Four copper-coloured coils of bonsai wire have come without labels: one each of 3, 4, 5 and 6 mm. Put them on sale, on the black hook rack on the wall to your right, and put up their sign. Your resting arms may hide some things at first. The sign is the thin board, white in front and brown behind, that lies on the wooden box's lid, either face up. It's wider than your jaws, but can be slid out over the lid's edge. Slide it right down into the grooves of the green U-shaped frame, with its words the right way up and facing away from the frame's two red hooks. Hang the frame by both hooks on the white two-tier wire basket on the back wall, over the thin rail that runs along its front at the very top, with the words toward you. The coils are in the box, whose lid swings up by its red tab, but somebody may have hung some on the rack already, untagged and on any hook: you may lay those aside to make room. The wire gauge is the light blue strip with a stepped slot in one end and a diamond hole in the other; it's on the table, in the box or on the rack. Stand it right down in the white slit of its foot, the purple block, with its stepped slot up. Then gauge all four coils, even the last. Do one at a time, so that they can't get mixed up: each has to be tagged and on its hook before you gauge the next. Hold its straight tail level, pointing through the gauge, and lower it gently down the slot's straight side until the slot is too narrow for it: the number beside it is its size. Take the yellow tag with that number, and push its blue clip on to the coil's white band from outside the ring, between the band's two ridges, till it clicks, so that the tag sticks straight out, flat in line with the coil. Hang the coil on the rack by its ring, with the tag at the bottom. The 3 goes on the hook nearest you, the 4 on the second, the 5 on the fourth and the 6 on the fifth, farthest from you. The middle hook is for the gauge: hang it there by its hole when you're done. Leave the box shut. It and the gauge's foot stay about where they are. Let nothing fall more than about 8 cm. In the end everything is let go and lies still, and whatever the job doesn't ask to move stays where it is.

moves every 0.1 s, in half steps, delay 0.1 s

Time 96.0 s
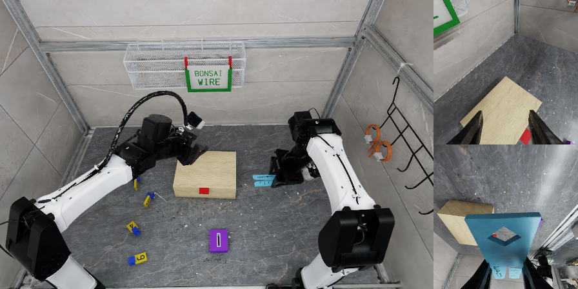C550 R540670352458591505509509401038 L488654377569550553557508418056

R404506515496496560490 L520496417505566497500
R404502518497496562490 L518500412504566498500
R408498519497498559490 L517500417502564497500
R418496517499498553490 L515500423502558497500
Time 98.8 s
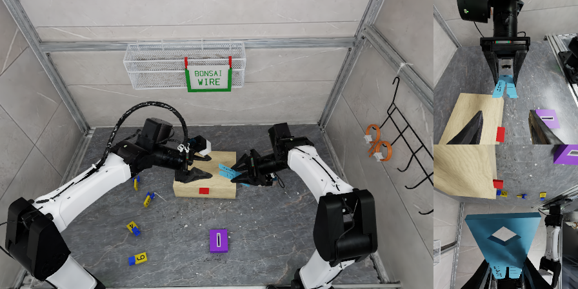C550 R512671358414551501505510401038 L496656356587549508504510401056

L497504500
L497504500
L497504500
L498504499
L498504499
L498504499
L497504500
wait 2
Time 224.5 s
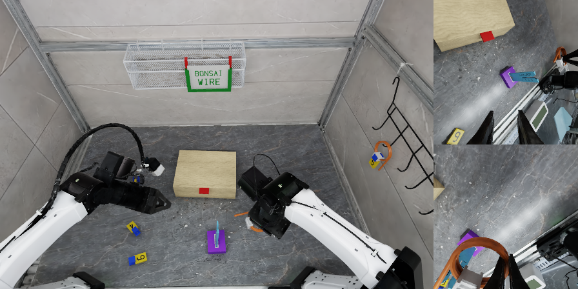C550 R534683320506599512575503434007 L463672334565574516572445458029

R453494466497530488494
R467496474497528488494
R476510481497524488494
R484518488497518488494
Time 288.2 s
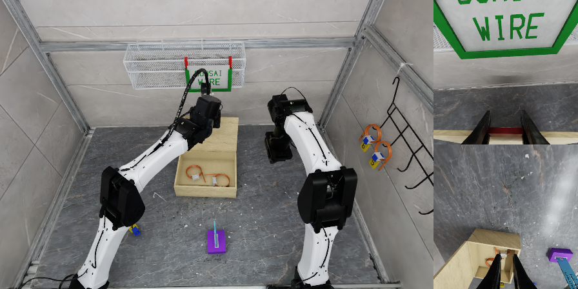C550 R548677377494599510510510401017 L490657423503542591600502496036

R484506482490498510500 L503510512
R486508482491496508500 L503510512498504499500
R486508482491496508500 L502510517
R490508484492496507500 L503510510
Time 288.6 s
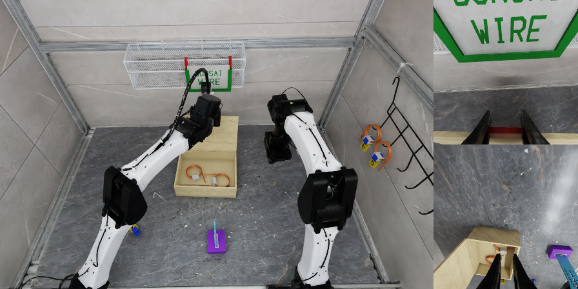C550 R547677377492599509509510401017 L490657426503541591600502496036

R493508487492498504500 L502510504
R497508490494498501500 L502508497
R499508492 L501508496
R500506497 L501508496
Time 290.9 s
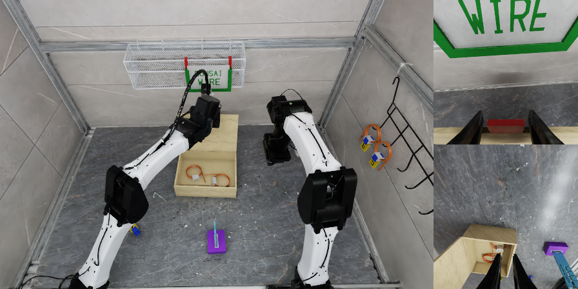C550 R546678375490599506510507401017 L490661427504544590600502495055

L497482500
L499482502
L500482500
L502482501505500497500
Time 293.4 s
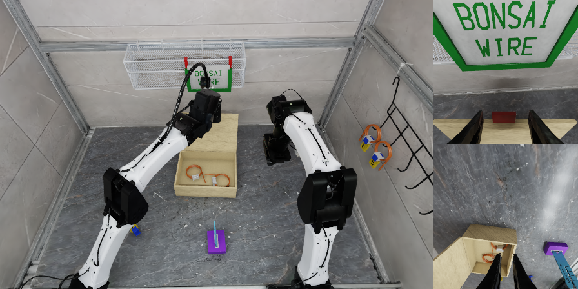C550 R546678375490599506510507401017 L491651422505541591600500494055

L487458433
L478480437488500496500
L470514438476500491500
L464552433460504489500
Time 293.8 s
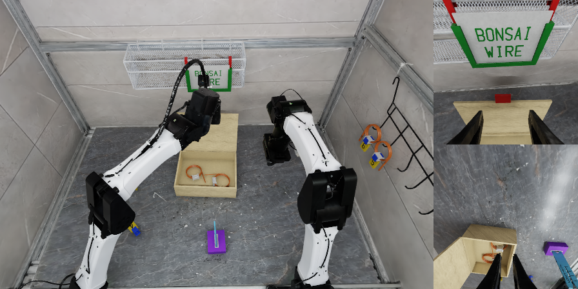C550 R546678375490599506510507401017 L490642411507541591600497493055

L463566430452510483500
R473508509 L468566437451512482500
R445516518499498502500 L468566444454510481500
R423524526 L470564448455510482500
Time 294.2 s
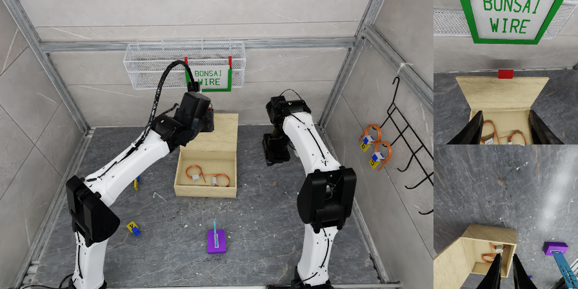C550 R543680375491599504512505401017 L486647402516555582598485491055

R442512525 L479558458465508490500
R445506531506504505500 L482554458465508490500
R441502535509506505500 L479554455466508488500
R428506540508506503500 L471558449462510487500
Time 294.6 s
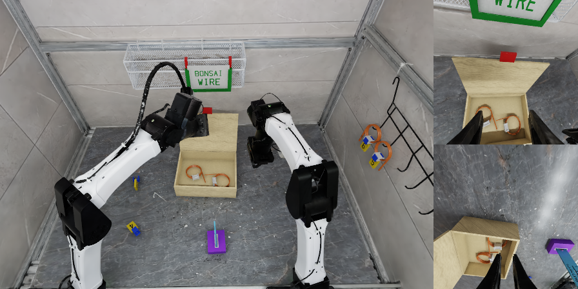C550 R533684378491600503514504401017 L484652397524564573597476490055

R441506530505504504500 L474546459469506491500
R438508527505504504500 L478540460469508488500
R439506528505506504500 L480546454466508488500
R427508537505506504500 L474556446460510486500
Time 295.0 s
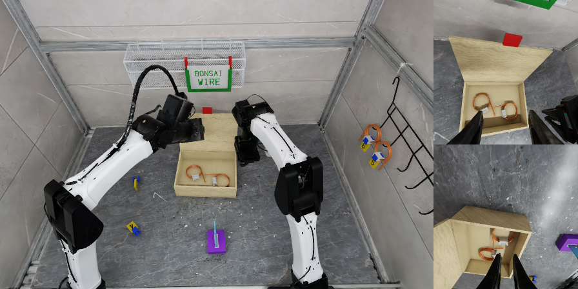C550 R522687383490599504515505401017 L482655392531570564594468490055

R446506526503504502500 L476548456466508491500
R444512519 L476548453466508488500
R444512517 L478548447464510487500
R436510526503506502500 L475554442460510486500
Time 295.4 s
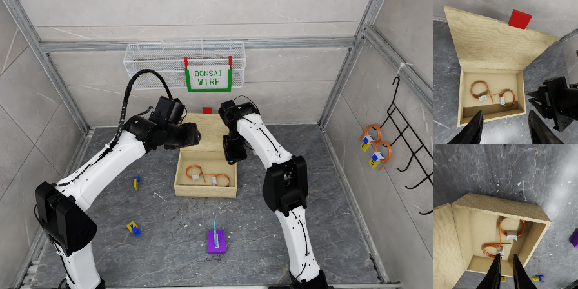C550 R511690387489599504516506401017 L479660387537575554591461492055

R454528517 L470556435454512481500
R478540503 L469560427449514477500
R496544502497506500500 L467566416443516475500
R496544512503506502500 L470566410443516472500
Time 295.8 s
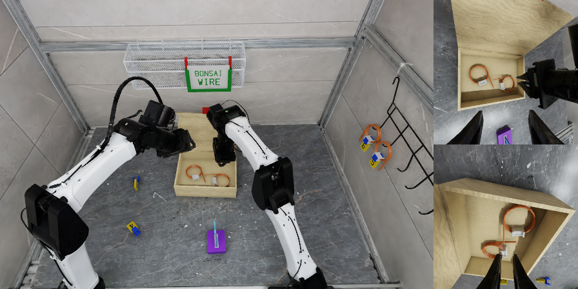C550 R505699387491600501517502401017 L473666380546580539587451497055

R495516519509504505500 L472564406441518471500
R497498520511504506500 L473562405440518470500
R498478519511504506500 L473556405441520468500
R500474516509504505500 L474556400441520468500
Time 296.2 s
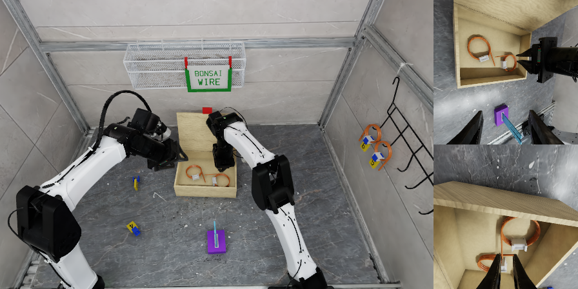C550 R504704388490599502516503401017 L468674371558579518580440506055

R503474510508504503500 L474552398440520466500
R503474510506504505500 L475548396440520466500
R501476508506504505500 L486532418454518471500
R501476506505504504500 L488530422454516474500
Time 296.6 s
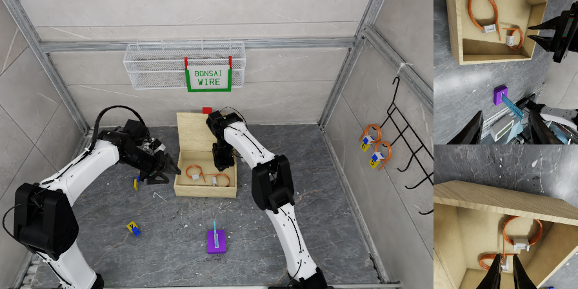C550 R504704388490599502516504401017 L463680361568573499572433515055

R502478504505502504500 L490534426454516474500
R502480504 L484544424450514476500
R500486503 L487542436454510481500
L492534440456508481500
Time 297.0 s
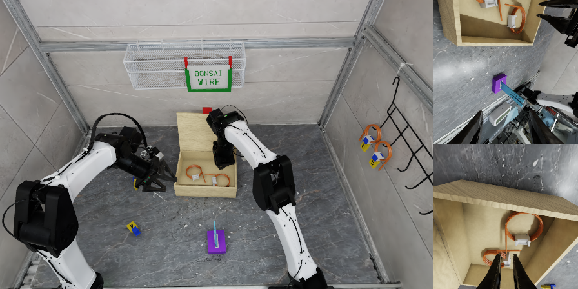C550 R504701389489599505515506401017 L461684356574567488568429518055

L493524444461508482500
L492526445460506483500
L491526447460504483500
L493524448458504485500
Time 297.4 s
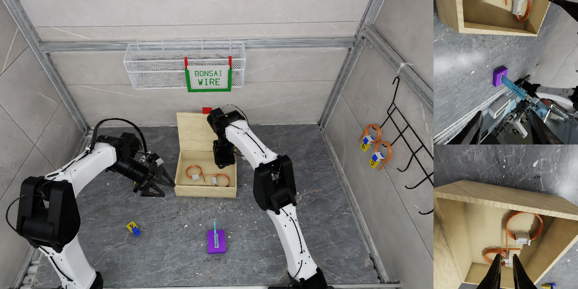C550 R504701389489599505514506401017 L460685353576562482565427520055

L493522448461504485500
L493520451461502485500
R500504500 L494518452463502486500
R500506500 L495514458464500487500
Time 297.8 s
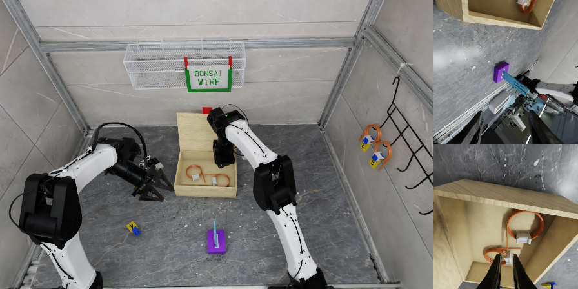C550 R504701389488599505514507401017 L459687350577559477563426522055

R500506500 L499510463467500490500
R501506498 L500508464467498490500
R501506498 L499508466468498492500
R501506498 L499508466468498492500
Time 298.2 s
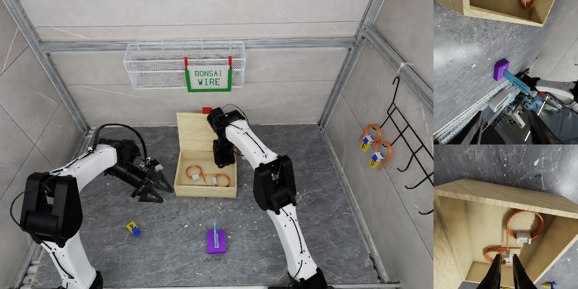C550 R504701389488599505514507401017 L459688349578557475562425522055

R501506498 L498508470472498493500
R501506498 L499502476478498495500
R501506498 L501494483487498497500
R501506498 L500494490491498498500
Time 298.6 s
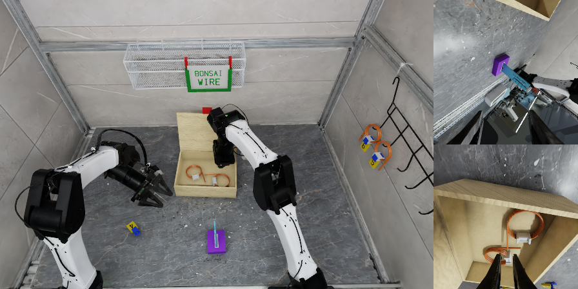C550 R504701389488599505514507401017 L459689346580552470560426531055

R501506498 L499496494
R501504498
R501504498
R501506498
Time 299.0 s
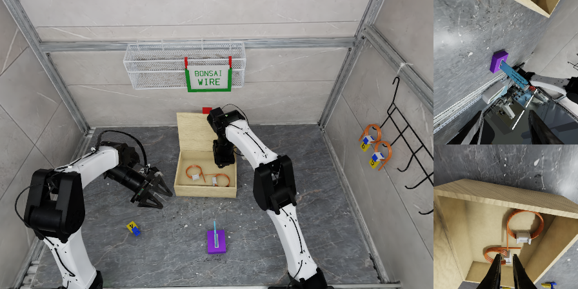C550 R504701389488599505514507401017 L459689345580551469559426533055

R501504498
R500530500495500496500
R500552500491500493500
R500552500491500493500
R499558502491502493500
R498546506495500496500
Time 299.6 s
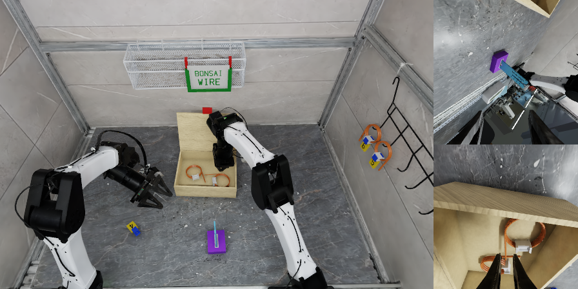C550 R504708389491600500515501401017 L459689345580551469559426533055

R495530509500500497500
R495526509
R497528508
R496530505
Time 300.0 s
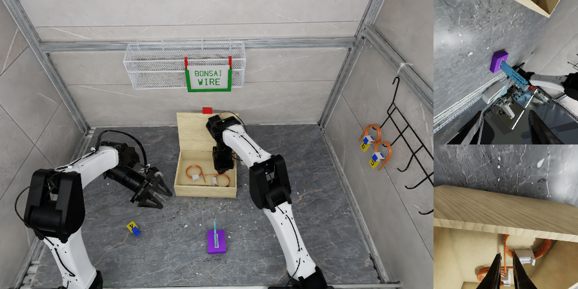C550 R504711389491600500515501401017 L459689345580551469559427533055

R497534500
R497532500
R498528503
R498528503
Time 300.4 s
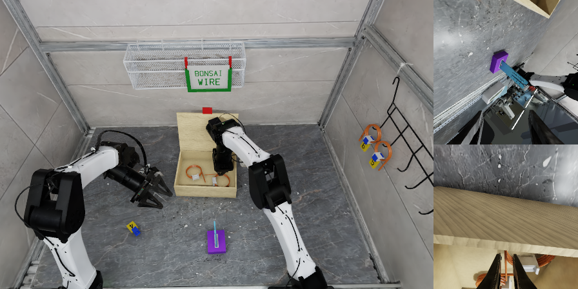C550 R504714390491600500515501401017 L459689345580551469559427533055

R497528500
R498526499
R500520500
R499516502
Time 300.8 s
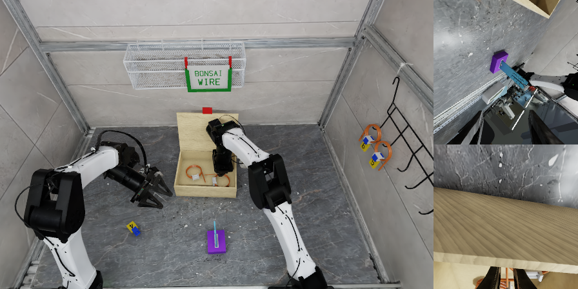C550 R504716390491600500515501401017 L459689345580551469559426533055

R500516500
R498514499
R498514499
R501514498
R503508500
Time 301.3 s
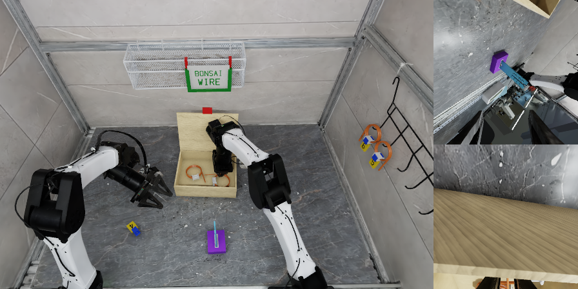C550 R504717390491600499514500401017 L459689345580551469559427533055

hold
hold
hold
hold
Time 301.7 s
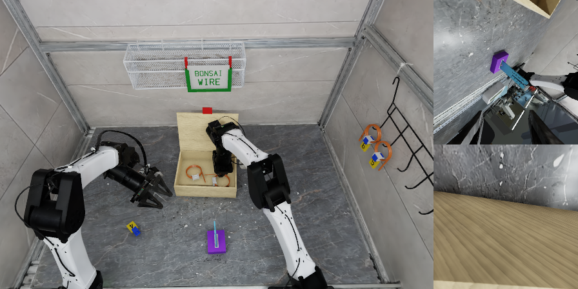C550 R504718390492600500514501401017 L459689345580551469559427533055

hold
hold
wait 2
R499498502499500502484
R499498502499500502484
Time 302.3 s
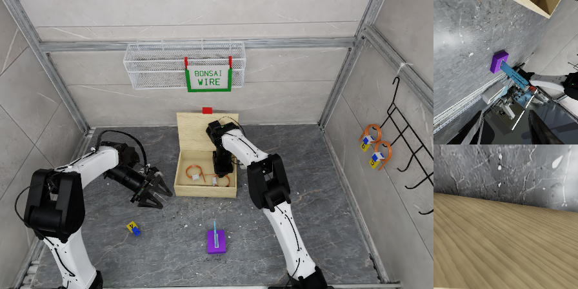C550 R504718390492600499514500401005 L459689345580551469559427533055

hold
R497496500
R497496500
R497498500
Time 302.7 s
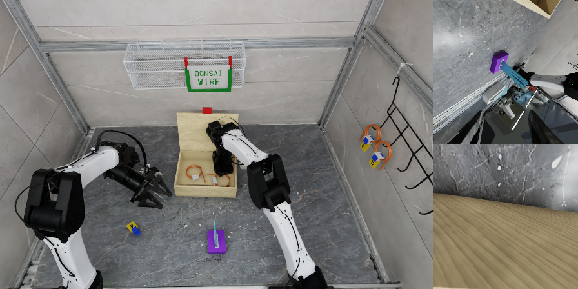C550 R504718390492600499514500401005 L459689345580551469559427533055

hold
hold
hold
R497456500508492503497
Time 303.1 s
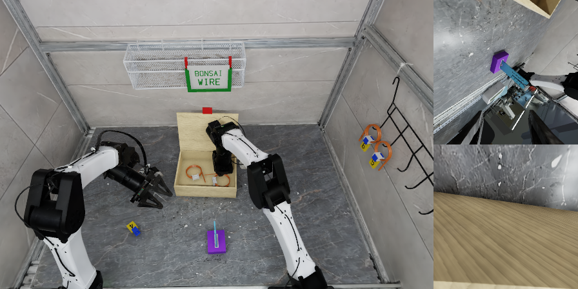C550 R504718390492600499514500401005 L459689345580551469559427533055

R499414502515484507497
R499374502523478510497
R499334504530472514497
R496352505528478512497
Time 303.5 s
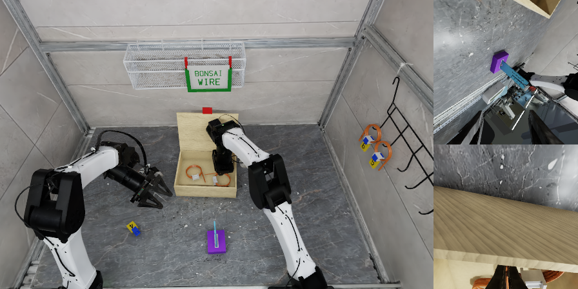C550 R504710389490599502521504402005 L459689345580551469559427533055

R498394503521484509497
R499444502512490504497
R501474498506494502497
R500476500506496502497
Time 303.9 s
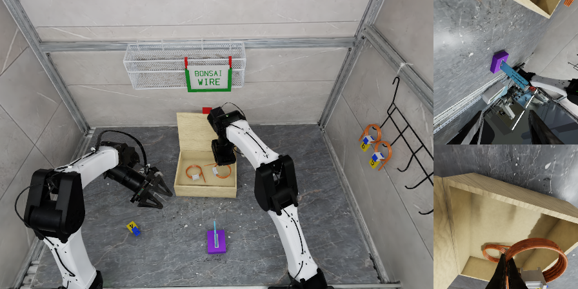C550 R504700389487599507526510404005 L459689345580551469559427533055

R498476503506496502497
R499476504506498502497
R499476504506498502497
R499478504506500502497
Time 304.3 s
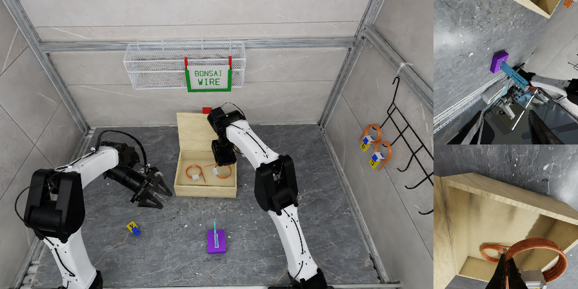C550 R504700389487599507527510404005 L459689345580551469559427533055

R498478503506500502497
R500484503
R500492503
hold
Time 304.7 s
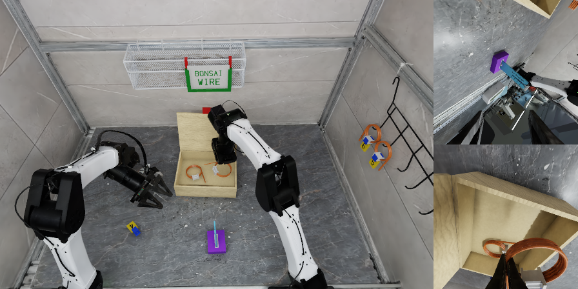C550 R504696390486598510527513405005 L459689345580551469559427533055

R499508502
R500508503
R500508503
R502508501
R502508501
R500508500
R501508498
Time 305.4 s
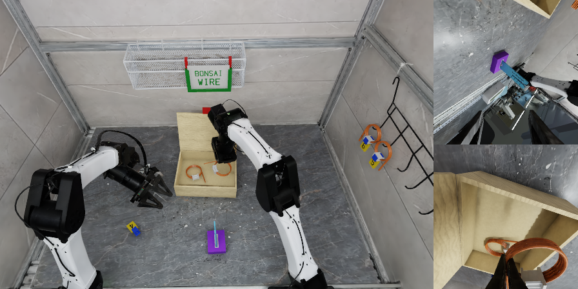C550 R504696390485598511527514405005 L459689345580551469559427533055

R501508498
R503508500
R513504500500486490497
R523502500503474480497
R525498491505462474497
R523498487506454469497
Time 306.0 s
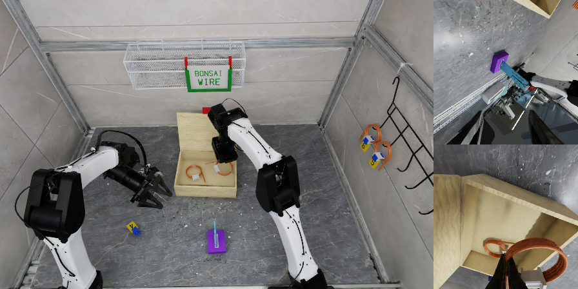C550 R506695391490599512535515408005 L459689345580551469559427533055

R516498477506452467497
R509494469506448464497
R505490461506448464497
R505478461507448465497
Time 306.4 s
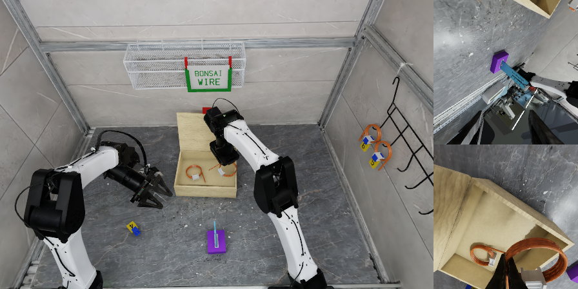C550 R507697388502599513558509419005 L459689345580551469559427533055

R509468463512450466497
R509464466513450467497
R506468467513450467497
R502470471513450467497
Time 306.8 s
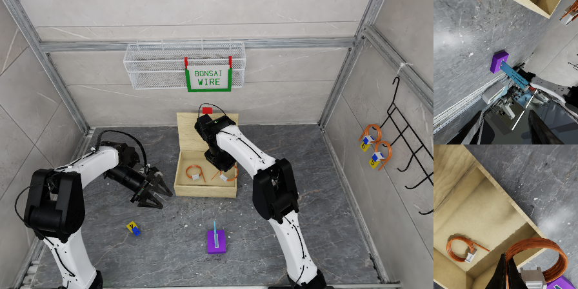C550 R507695381513597518577501436005 L459689345580551469559427533055

R500474472515452468497
R500474472515452468497
R500472472515452468497
R497470475516452467497
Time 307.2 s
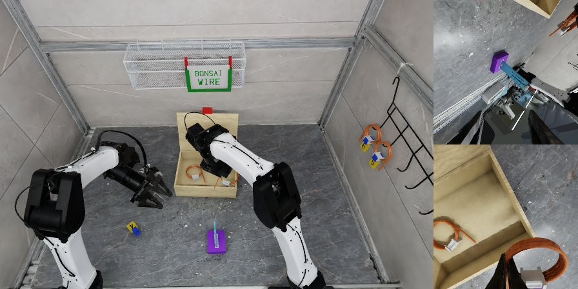C550 R505693375522594526590491456005 L459689345580551469559427533055

R497470475516452467497
R495472473516452467497
R497472472516452467497
R495470473516452467497
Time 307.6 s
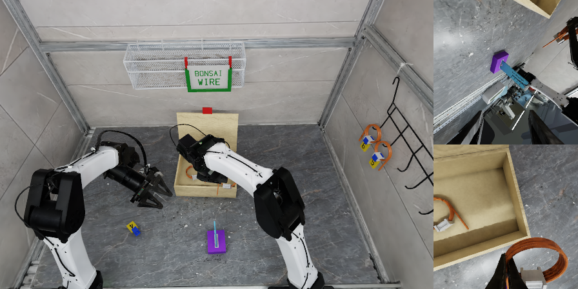C550 R504692369528589536595479479005 L459689345580551469559427533055

R494470472518452468497
R493470474518452468497
R491470473516454467497
R490470474518454468497
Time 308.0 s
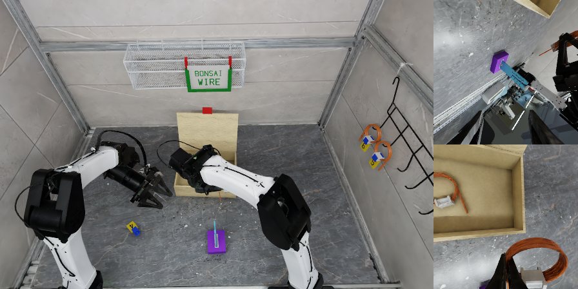C550 R502689363530583548594465501005 L459689345580551469559427533055

R490470474518454468497
R492472471516454467497
R490470471518454468497
R487470472518454468497
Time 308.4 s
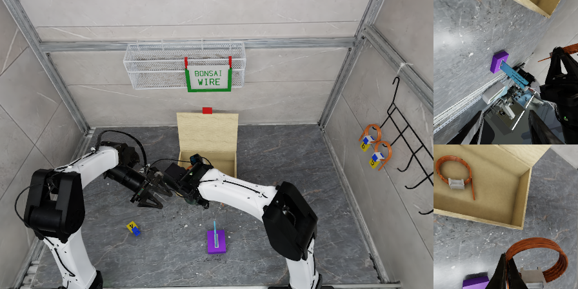C550 R499688357528576558585452522005 L459689345580551469559427533055

R486470469518454468497
R484470469518454468497
R484470469518454468497
R482472468518454468497
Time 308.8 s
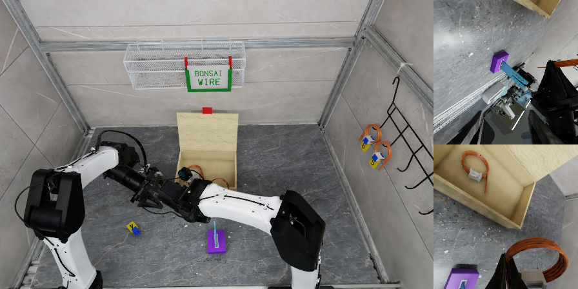C550 R496686350523569568569439539005 L459689345580551469559427533055

R480472467518454468497
R479472465518454468497
R479472463518456471497
R477472461518456471497
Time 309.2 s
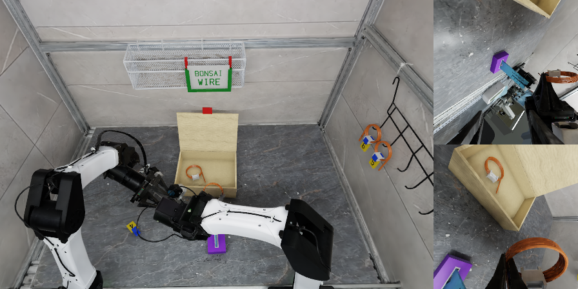C550 R492684343515563576548428551005 L459689345580551469559427533055

R474472459518456471497
R471472456519456469497
R464474451519456469497
R463476450518458471497
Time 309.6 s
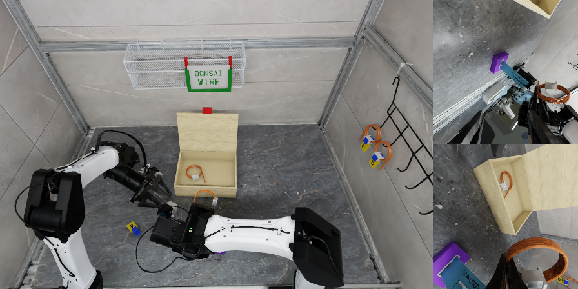C550 R487682335504558581523420556005 L459689345580551469559427533055

R473478463515470478497
R480484471514478483497
R485488478513484487497
R486492479512486489497
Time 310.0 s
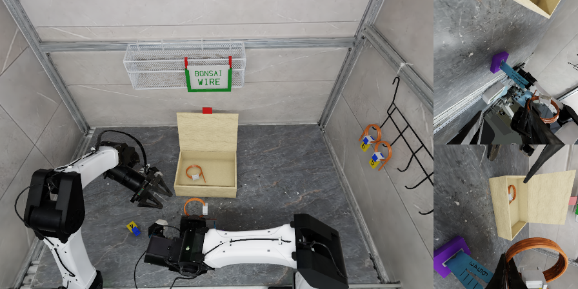C550 R482681328496555583506417555005 L459689345580551469559427533055

R494502488511492493497
R501510498508496496497
R508516503507500498497
R505508504506500499497
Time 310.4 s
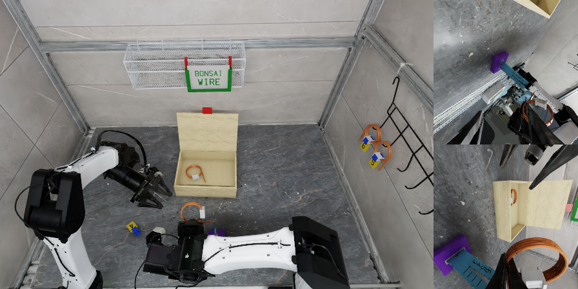C550 R482683326494554584501416555005 L459689345580551469559427533055

R502504504507502501497
R502506504507502501497
R505512504507502501497
R506514505507502501497
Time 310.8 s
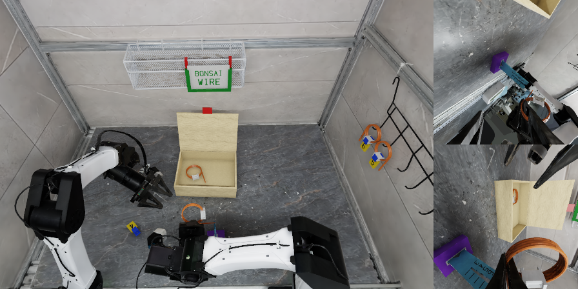C550 R482684326494554584501416554005 L459689345580551469559427533055

R505508504507502501497
R501502506506502502497
R501496506506502502497
R501498506507502501497
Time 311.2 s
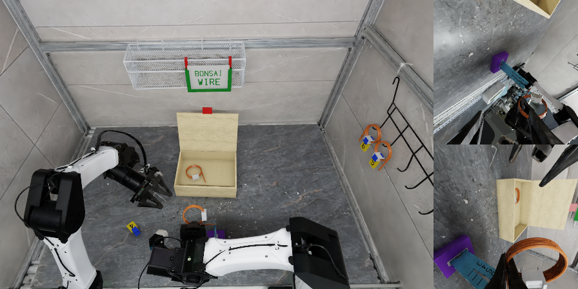C550 R482685326494554584502416554005 L459689345580551469559427533055

R502498504506502499497
R503498505506502499497
R503498505
R503500502
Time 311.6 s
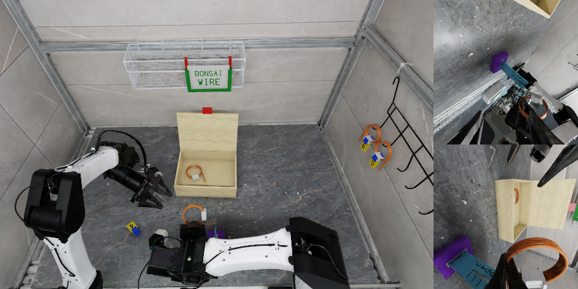C550 R483685326494553585502415553005 L459689345580551469559427533055

hold
hold
hold
hold
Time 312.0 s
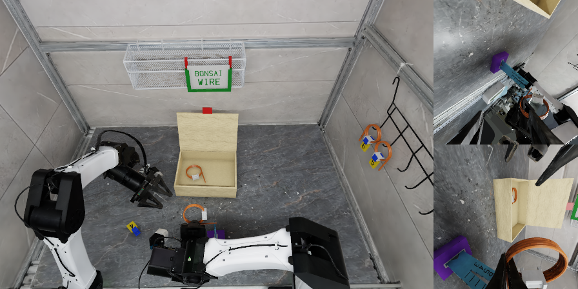C550 R483685327495552585502415552005 L459689345580551469559427533055

hold
R502508497
R505512497
R509516495500500503497
R508516493
R503516492501500506497
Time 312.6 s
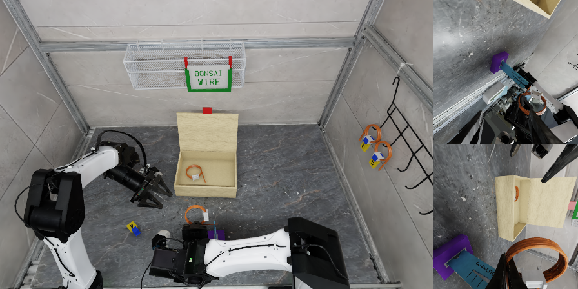C550 R485688326496552585500415552005 L459689345580551469559427533055

R498510493501500508497
R495510493501500508497
R495512493501500506497
R495516496
